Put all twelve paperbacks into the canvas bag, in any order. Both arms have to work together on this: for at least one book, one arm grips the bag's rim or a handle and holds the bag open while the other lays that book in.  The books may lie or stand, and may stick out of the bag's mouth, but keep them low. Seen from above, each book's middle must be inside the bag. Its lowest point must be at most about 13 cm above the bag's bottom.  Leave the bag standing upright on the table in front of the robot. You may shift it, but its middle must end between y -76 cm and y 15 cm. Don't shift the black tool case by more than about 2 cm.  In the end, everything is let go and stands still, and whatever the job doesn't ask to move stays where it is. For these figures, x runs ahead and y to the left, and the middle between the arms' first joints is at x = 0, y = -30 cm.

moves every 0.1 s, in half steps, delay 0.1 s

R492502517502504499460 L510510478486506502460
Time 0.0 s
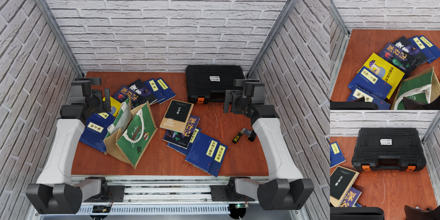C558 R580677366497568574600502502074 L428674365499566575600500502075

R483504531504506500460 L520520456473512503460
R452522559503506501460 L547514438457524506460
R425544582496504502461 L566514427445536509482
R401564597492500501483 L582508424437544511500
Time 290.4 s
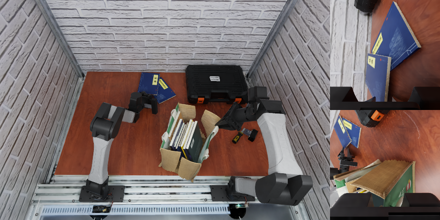C558 R558677341453582534568558454011 L469728424539539584506590456032

L505478491
L504480498
L500486500
L496496502
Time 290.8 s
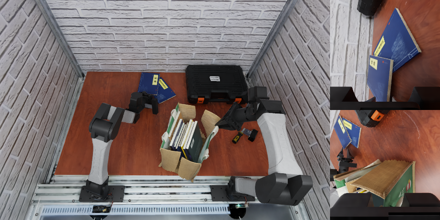C558 R558677341453582534568558454011 L470726423540538584507590456032

hold
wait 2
L501500502504502505500
L503500503506506508500
L504504505508510514500
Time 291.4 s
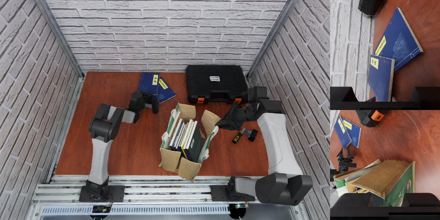C558 R558677341453582534568558454011 L470725423539538584505590457032

L505508506510512517500
L504514505508510514500
L504520505506508508500
L505528502502506505500
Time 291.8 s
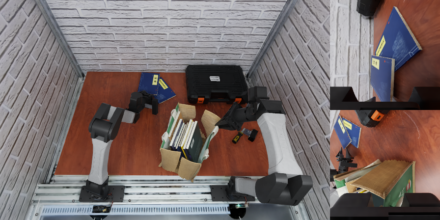C558 R558677341453582534568558454011 L470724424539537584500592460032

L504536500500506504500
L504540505497506503500
L503544512495506504500
L505542522495506504500
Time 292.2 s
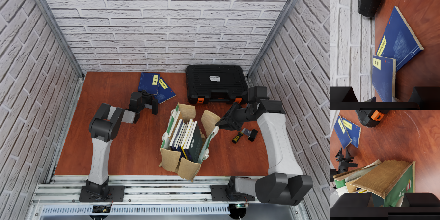C558 R558677341453582534568558454011 L470725424539537584500592460032

L505534531495506504500
L501526537497506503500
L497528538495506504500
L495534537495504504500
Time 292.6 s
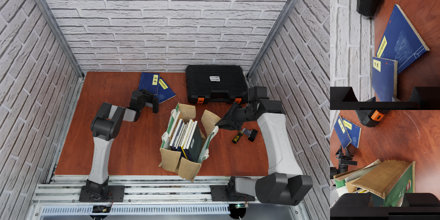C558 R558677341453582534568558454011 L471724429540536585499592461032

L495540533493504503500
L499544522491506504500
L499544518491506504500
L499540518494506505500
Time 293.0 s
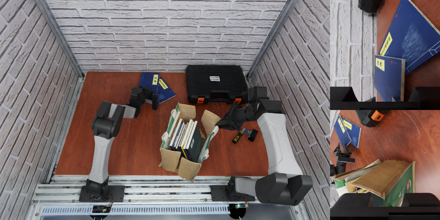C558 R558677341453582534568558454011 L470724433540536585500592461032

L498538521495506504500
L498538521495504504500
L497536519495504502500
L499534518496504502500
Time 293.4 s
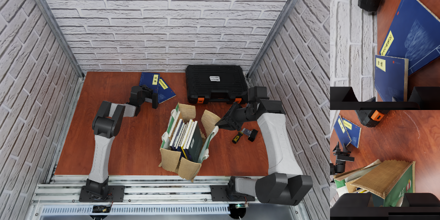C558 R558677341453582534568558454011 L470724435540536585499592462032

L499534513496504502500
L500536509495504504500
L499538507495504502500
L499538507495504502500
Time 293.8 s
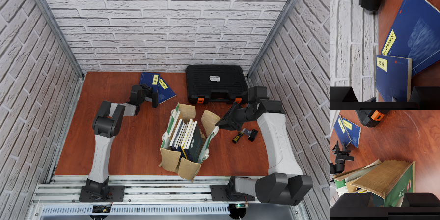C558 R558677341453582534568558454011 L470724436540535585500592462032

L499536507495504502500
L499538507495504502500
L499534503495504504500
L499528498495504502500
L500524496495502502500
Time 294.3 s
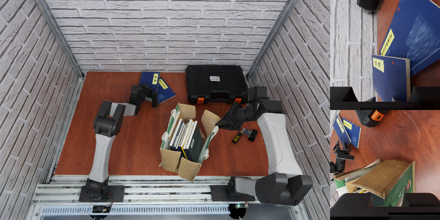C558 R558677341453582534568558454011 L470725438541535584498593462032

L499524494
L499524494494500501500
L499522494494500501500
L499522494494500501500
